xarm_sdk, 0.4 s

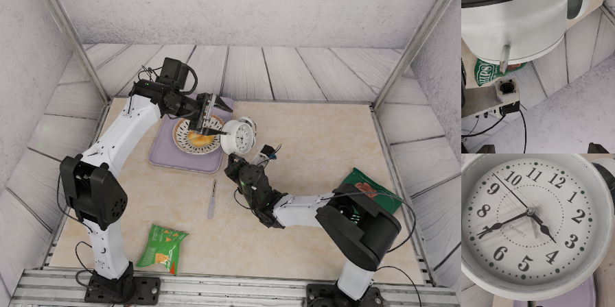R 371 14 143, 88 40 -25, 0 -53 -85, 6. L 406 37 276, 11 -83 -55, 82 -24 53, 59. Camera -96 -1 867, 55 3 -83, 4 -100 0
right.set_servo_cartesian([371.5, 13.5, 143.1, -106.7, -27.9, -57.6])
right.set_gripper_position(55)
left.set_servo_cartesian([405.8, 37.4, 276.1, 136.0, 40.6, 41.6])
left.set_gripper_position(572)

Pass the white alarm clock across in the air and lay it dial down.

right.set_servo_cartesian([375.9, 11.1, 173.0, -100.1, -26.9, -62.3])
right.set_gripper_position(0)
left.set_servo_cartesian([416.0, 28.0, 264.3, 138.0, 39.5, 44.7])
left.set_gripper_position(580)
